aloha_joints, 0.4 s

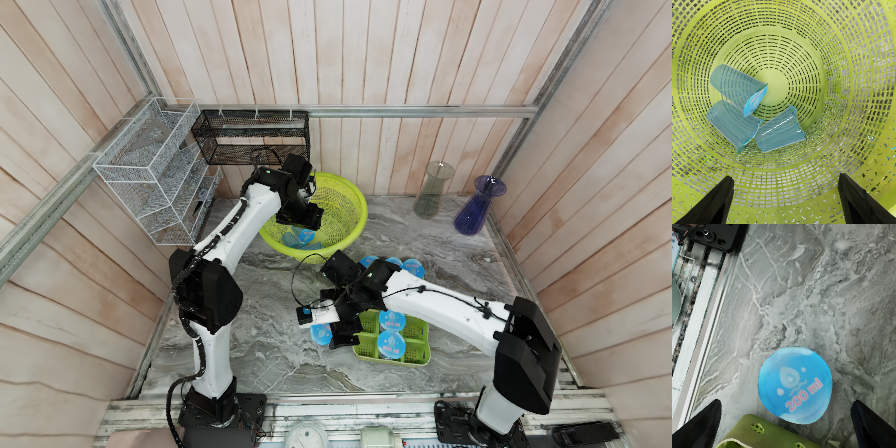R joints 55 104 81 -50 -22 -50, 174 60 122, -16 44 -88, 95 32 -1, 92. L joints -19 117 118 -70 3 -5, 444 144 194, 32 -16 -93, -26 -96 8, 75. Camera -51 28 799, 63 4 -77, 6 -100 0
[-0.326, 2.044, 2.065, -1.221, 0.053, -0.093, 0.79, 0.969, 1.811, 1.415, -0.874, -0.386, -0.874, 0.98]

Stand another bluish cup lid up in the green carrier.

[-0.312, 2.087, 2.119, -1.180, 0.000, -0.017, 0.74, 0.968, 1.820, 1.421, -0.857, -0.404, -0.883, 0.98]
